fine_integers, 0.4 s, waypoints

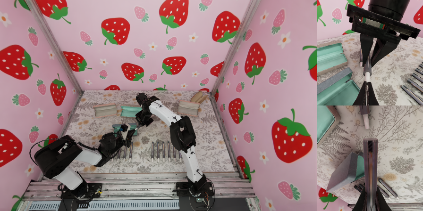R 354 5 104, 1 33 -94, -64 -72 -26, 14. L 300 49 111, 76 -62 -19, -64 -77 0, 3. Camera -148 -78 893, 65 -3 -76, -2 -100 3
35360,529,10382,-26489,9702,1487,1397,30010,4931,11052,20176,-7212,16540,293

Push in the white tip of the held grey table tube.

34818,-521,10115,-27014,9240,958,0,29054,5627,11237,20093,-7349,16419,332
